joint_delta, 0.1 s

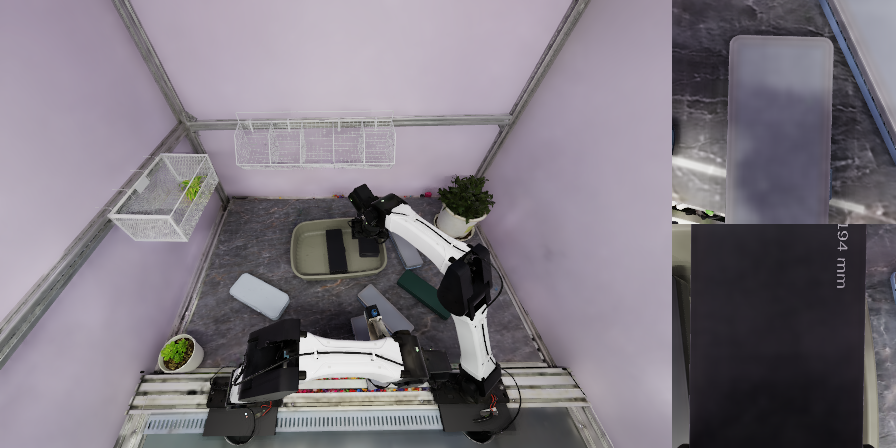R joints 34 125 118 -63 13 31, 442 -58 139, 41 -1 -91, -1 -100 1, 68. L joints -87 114 89 -70 -26 -102, 91 -49 84, 41 10 -91, 24 -97 0, 88. Camera -53 57 795, 63 0 -77, -1 -100 -1

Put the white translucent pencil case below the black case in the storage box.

R501506500499498498458 L498494489495502502501
